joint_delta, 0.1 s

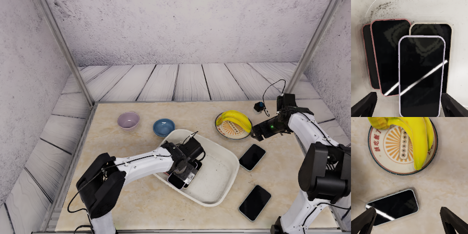R joints -8 103 83 -47 -14 -32, 427 -327 136, 41 18 -89, 44 -90 3, 86. L joints -51 102 71 -45 -16 -13, 274 45 78, 37 -1 -93, -55 -81 -21, 87. Camera -146 37 885, 66 2 -75, 1 -100 -2

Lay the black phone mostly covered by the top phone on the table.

R494537544491455473501 L490526511498499489500
